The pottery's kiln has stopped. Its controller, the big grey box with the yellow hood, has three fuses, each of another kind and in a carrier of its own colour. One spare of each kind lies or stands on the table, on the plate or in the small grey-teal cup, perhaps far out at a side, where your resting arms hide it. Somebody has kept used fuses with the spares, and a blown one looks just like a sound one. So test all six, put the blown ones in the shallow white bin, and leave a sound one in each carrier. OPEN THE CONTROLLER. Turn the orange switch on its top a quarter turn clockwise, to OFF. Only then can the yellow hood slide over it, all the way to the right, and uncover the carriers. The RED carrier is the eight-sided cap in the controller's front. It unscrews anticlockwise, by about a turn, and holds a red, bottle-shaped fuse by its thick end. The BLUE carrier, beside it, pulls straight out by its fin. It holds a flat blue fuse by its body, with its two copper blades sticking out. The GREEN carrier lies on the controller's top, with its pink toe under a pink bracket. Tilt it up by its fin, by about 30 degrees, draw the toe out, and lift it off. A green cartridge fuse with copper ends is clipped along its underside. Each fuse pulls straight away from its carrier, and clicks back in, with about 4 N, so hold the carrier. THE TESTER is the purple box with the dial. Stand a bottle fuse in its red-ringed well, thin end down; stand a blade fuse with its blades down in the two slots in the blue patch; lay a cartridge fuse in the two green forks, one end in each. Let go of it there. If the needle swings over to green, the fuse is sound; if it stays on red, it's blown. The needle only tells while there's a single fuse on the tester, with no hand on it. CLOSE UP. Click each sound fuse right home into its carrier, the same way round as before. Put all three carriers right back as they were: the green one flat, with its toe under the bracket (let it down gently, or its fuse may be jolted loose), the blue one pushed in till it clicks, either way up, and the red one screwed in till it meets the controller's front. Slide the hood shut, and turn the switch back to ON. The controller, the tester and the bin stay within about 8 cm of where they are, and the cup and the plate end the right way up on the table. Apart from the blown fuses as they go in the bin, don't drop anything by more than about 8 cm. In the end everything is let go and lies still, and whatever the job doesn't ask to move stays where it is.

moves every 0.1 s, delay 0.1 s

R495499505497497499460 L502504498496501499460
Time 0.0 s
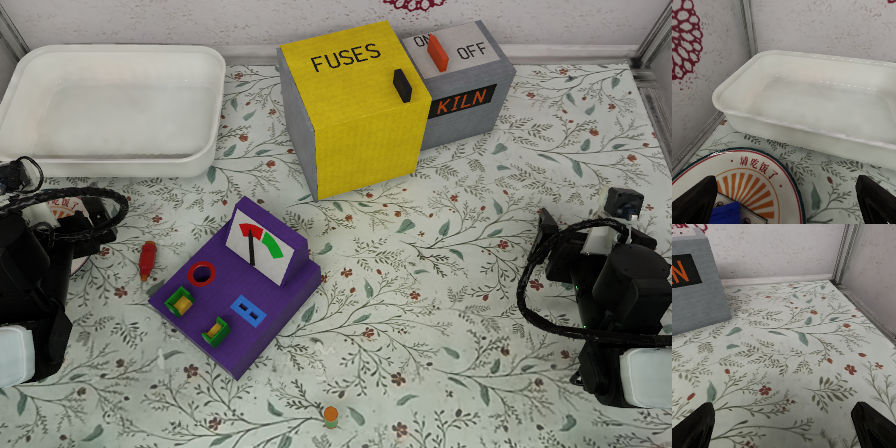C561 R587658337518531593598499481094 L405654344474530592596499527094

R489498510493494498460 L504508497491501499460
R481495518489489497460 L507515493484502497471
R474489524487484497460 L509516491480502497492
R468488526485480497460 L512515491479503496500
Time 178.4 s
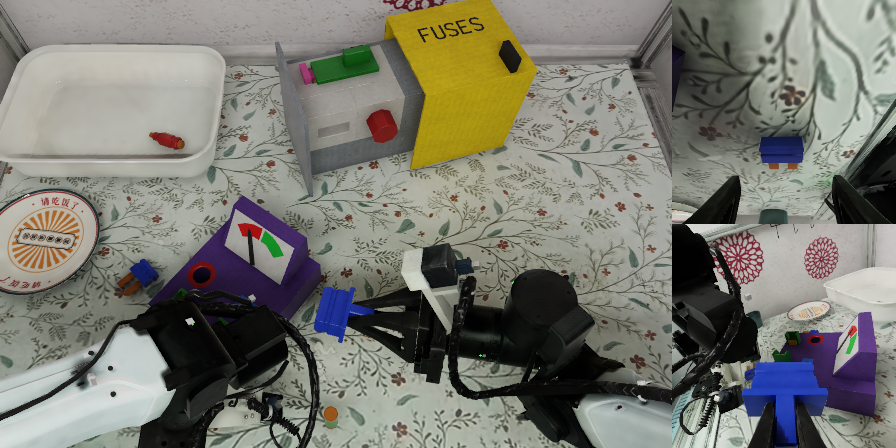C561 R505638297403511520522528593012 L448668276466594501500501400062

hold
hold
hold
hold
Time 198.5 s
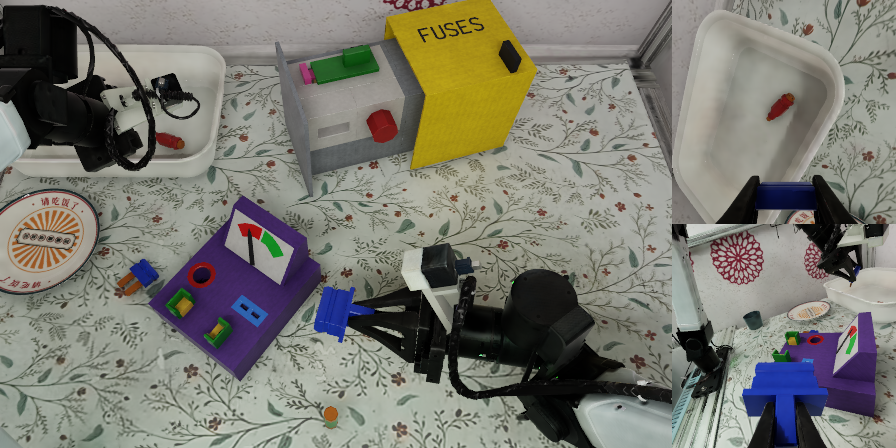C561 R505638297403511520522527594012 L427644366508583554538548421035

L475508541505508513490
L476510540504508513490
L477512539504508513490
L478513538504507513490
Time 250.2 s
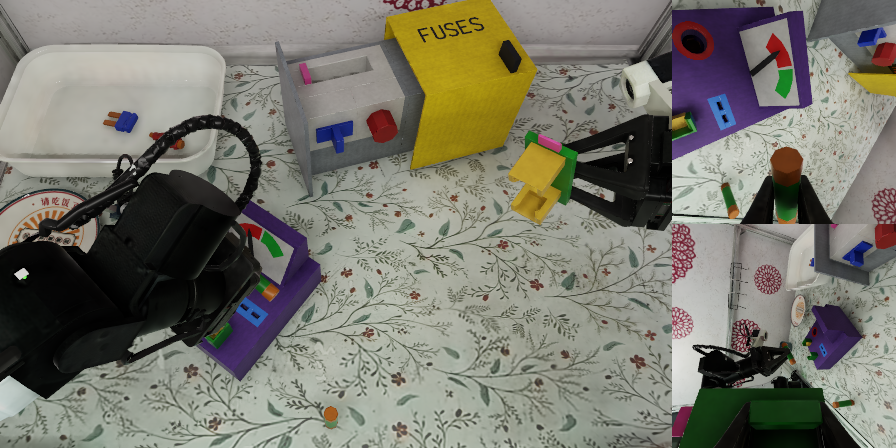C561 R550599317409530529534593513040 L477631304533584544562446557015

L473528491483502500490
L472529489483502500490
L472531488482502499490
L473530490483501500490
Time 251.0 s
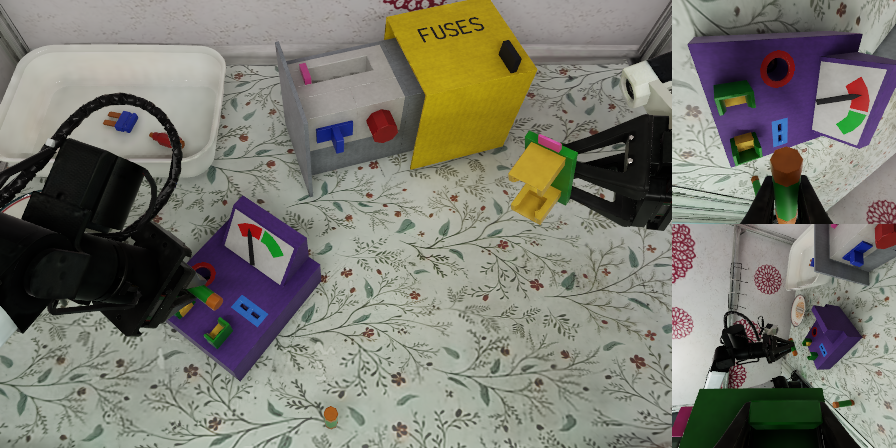C561 R550599317409529529534593513040 L460642305535591523554460574016

L497514489493504502490
L498512490495503502490
L498512491495502502490
L497517492495502502490
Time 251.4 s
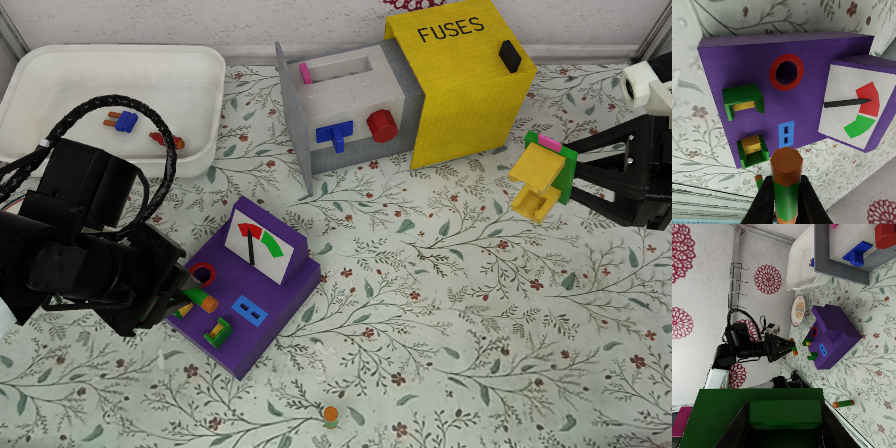C561 R550599317409529529534593513040 L459643304536591520554462575016

L497521492495502503490
L497523494496501502490
L498520497
L499517499
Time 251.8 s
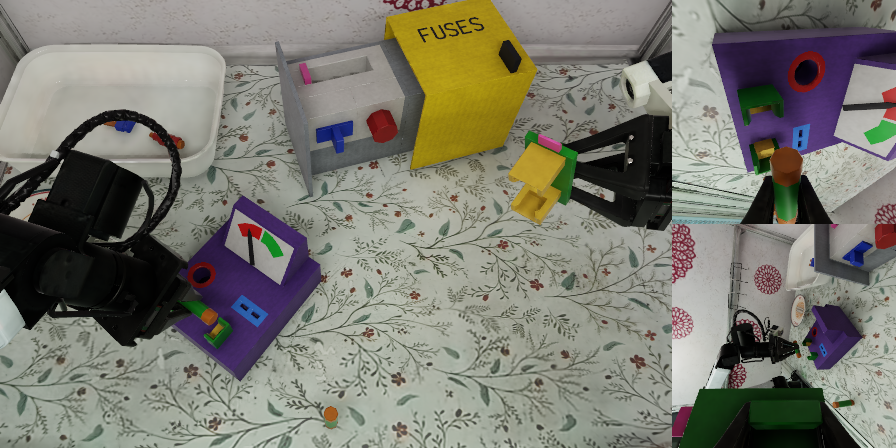C561 R550599317409529529534593513040 L458647302535592516555466576016

L500514501
L500513501
L500514501
L499515500
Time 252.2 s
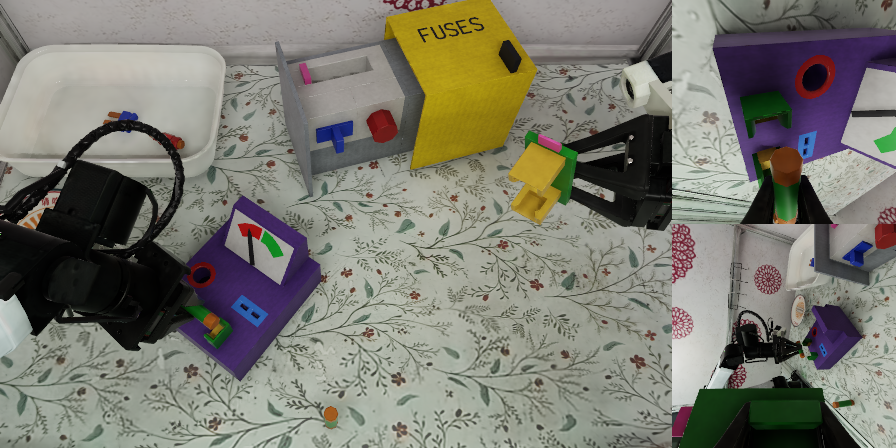C561 R550599317409529529534593513040 L458650302535592516555466576016

L499512500
L499509500
L499506500
L499506499
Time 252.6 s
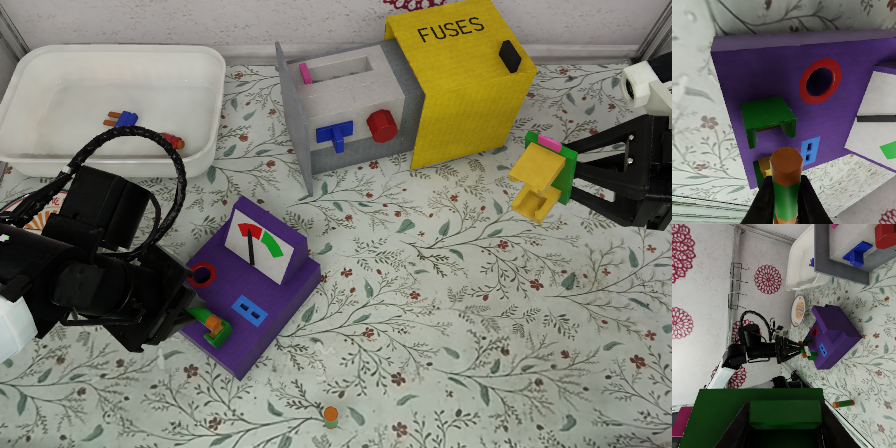C561 R550599317409529529534593513040 L458652302535592516555466576016

L499507498
L499507498
L499506498
L499503499
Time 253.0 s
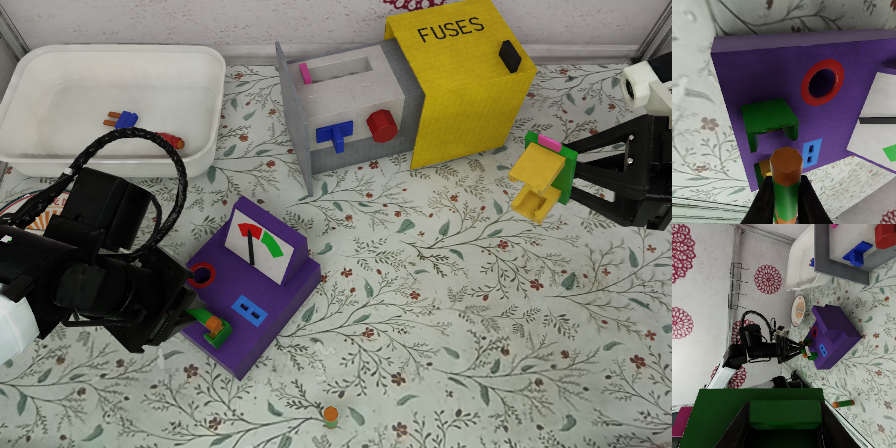C561 R550599317409529529534593513040 L458653302535592516555466576016

hold
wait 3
L499501500501500502490
L498502500
L498502500501499502490
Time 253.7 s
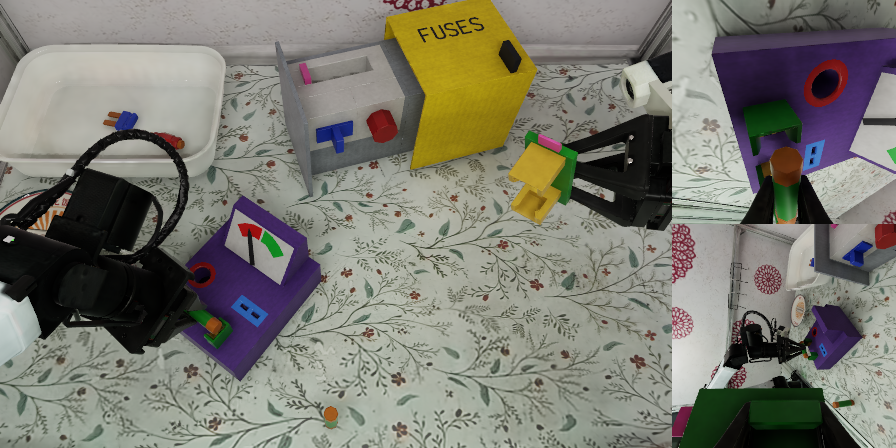C561 R550599317409529529534593513040 L458654302535593515556467576016

hold
hold
hold
hold
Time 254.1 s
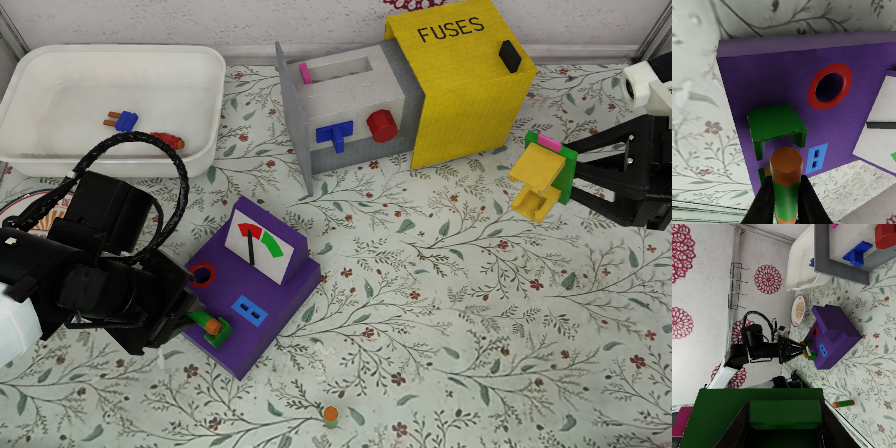C561 R550599317409529529534593513040 L458655302534593515556467576016

hold
hold
hold
hold
